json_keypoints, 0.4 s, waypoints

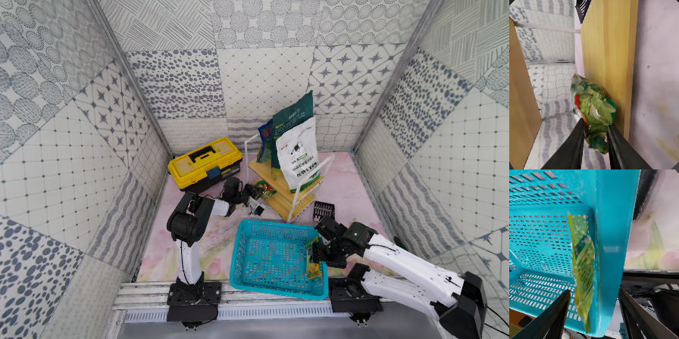R 78 -178 98, -8 24 -97, -15 -96 -23, 65. L 411 32 79, 44 -81 -38, -20 32 -92, 31. Camera -107 66 894, 63 -1 -78, -3 -100 -1
{"right": {"points": [88.1, -206.6, 213.7, 85.0, -137.2, 107.1, 72.0, -218.6, 88.1]}, "left": {"points": [357.4, 128.9, 125.0, 405.5, 39.6, 56.0, 415.8, 23.4, 102.7]}}

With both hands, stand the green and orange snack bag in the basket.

{"right": {"points": [80.5, -221.4, 203.7, 78.7, -162.2, 97.6, 71.8, -197.4, 84.9]}, "left": {"points": [358.6, 142.3, 134.2, 410.5, 47.6, 81.0, 414.0, 41.2, 99.6]}}
